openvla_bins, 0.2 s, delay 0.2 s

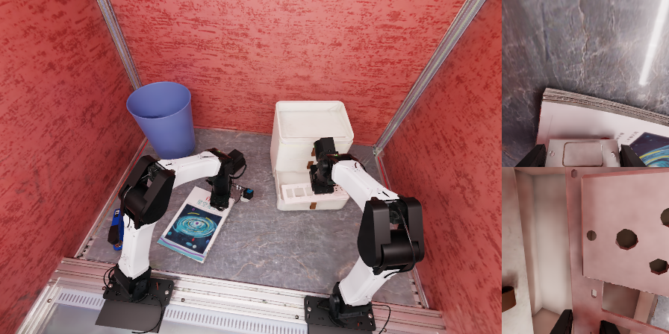R 246 64 858, 7 29 95, 8 95 -30, 19. L -111 135 886, -6 63 77, -7 77 -63, 56. Camera 821, 2 -62 -78

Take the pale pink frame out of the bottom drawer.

123 138 119 128 126 126 25 128 128 128 128 128 128 44
